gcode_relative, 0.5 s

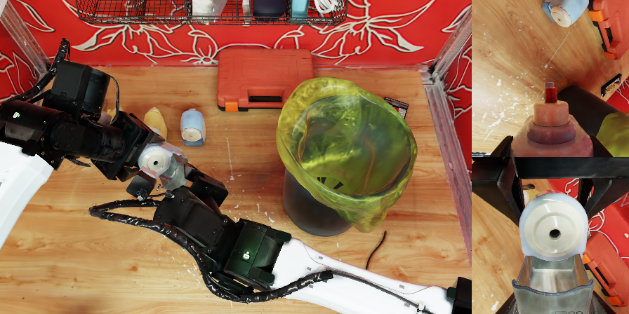R 269 89 253, 77 42 -47, 63 -55 54, 54. L 329 154 250, 31 -42 -85, 66 -55 51, 54. Camera 12 -24 838, 46 3 -89, 2 -100 -2

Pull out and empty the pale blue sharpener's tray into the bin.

T1 G91 G1 X-1.4 Y0.2 Z-0.5 A-0.2 B0.1 C0.1 S12.8
T2 G91 G1 X-0.2 Y-0.2 Z-0.1 A-0.1 B0.1 C-0.1 S13.6
